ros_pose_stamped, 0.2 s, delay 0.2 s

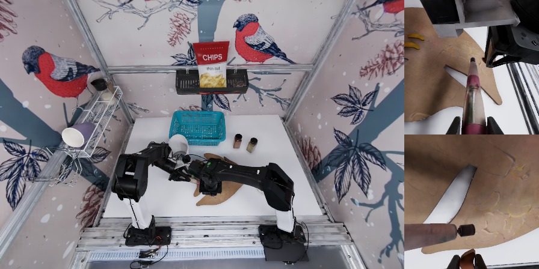R 178 18 67, -2 -2 -100, -9 -100 2, 13. L 243 129 103, -28 -81 -52, -94 12 33, 24. Camera -118 60 891, 63 -1 -77, -1 -100 0
right_pose: {position: {x: 0.1777, y: 0.0175, z: 0.0673}, orientation: {x: 0.999, y: -0.046, z: -0.007, w: 0.011}}
right_gripper: {position: 0.0125}
left_pose: {position: {x: 0.2432, y: 0.1286, z: 0.1028}, orientation: {x: 0.633, y: -0.599, z: 0.199, w: 0.448}}
left_gripper: {position: 0.0238}

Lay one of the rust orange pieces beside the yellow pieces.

right_pose: {position: {x: 0.1792, y: 0.0292, z: 0.0628}, orientation: {x: 1.000, y: -0.016, z: -0.005, w: 0.007}}
right_gripper: {position: 0.0000}
left_pose: {position: {x: 0.2432, y: 0.1287, z: 0.1028}, orientation: {x: 0.633, y: -0.599, z: 0.199, w: 0.448}}
left_gripper: {position: 0.0000}
